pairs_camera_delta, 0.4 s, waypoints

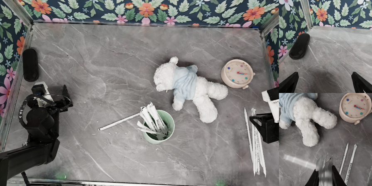R 373 82 582, -20 -17 96, 96 -21 16, 22. L -341 -10 712, -22 -79 57, 97 -19 12, 96. Camera 762, -1 -31 -95

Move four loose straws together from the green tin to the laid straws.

R: position x=+37 y=+23 z=+110 rotation rx=-19.3 ry=+11.6 rz=+12.5 grip=-3 | L: position x=+0 y=+0 z=+0
